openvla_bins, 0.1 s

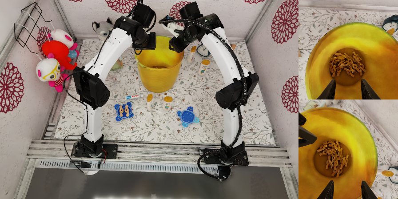R 116 -254 829, -33 -1 94, 67 -71 23, 39. L -1 -254 844, 26 -4 96, 97 4 -26, 38. Camera 873, -1 -49 -87

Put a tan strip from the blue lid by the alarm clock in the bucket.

128 128 128 128 128 128 105 128 128 128 128 128 128 108
